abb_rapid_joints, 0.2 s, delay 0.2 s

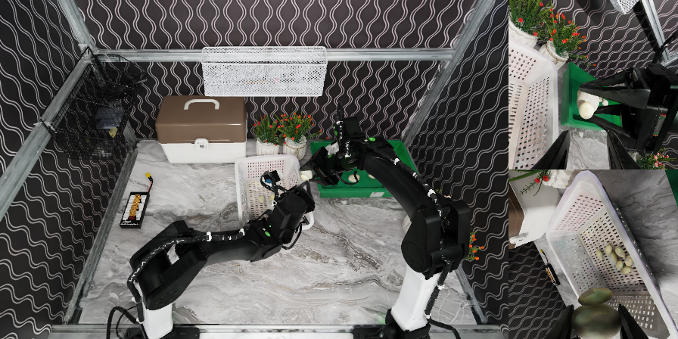R joints 16 109 98 -51 -28 54, 426 -105 189, 28 57 -77, -41 -65 -64, 42. L joints -57 105 63 29 -32 -56, 365 -78 202, 90 -38 -20, -12 -66 74, 38. Camera -124 56 884, 63 0 -78, 0 -100 0
T_ROB_R: MoveAbsJ [15.7,108.6,98.3,-50.6,-27.9,53.7], vmax, fine, tool0;
T_ROB_R: g_MoveTo 42.1;
T_ROB_L: MoveAbsJ [-56.6,105.0,62.5,29.4,-32.4,-56.3], vmax, fine, tool0;
T_ROB_L: g_MoveTo 37.5;

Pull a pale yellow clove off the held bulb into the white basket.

T_ROB_R: g_MoveTo 35.1;
T_ROB_L: MoveAbsJ [-53.6,111.7,69.3,29.5,-29.5,-55.4], vmax, fine, tool0;
T_ROB_L: g_MoveTo 38.1;
